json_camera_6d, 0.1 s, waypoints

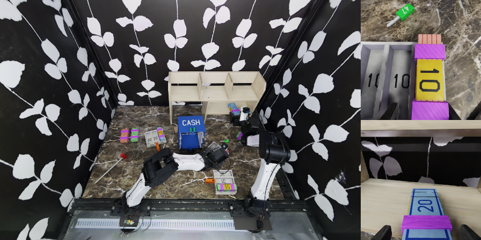R 382 -49 1005, -19 -73 65, 98 -14 13, 79. L 227 237 901, 45 9 89, 72 56 -42, 49. Camera 883, 1 -64 -77
{"right": {"position": [0.382, -0.049, 1.005], "rotation": [0.004, -0.665, -0.747, 0.983, -0.136, 0.126], "gripper": 0.079}, "left": {"position": [0.227, 0.237, 0.901], "rotation": [0.533, -0.826, -0.182, 0.717, 0.555, -0.421], "gripper": 0.049}}

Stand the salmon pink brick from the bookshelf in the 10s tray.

{"right": {"position": [0.383, -0.045, 1.011], "rotation": [0.003, -0.667, -0.745, 0.985, -0.127, 0.118], "gripper": 0.080}, "left": {"position": [0.228, 0.222, 0.874], "rotation": [0.506, -0.832, -0.228, 0.706, 0.552, -0.444], "gripper": 0.049}}
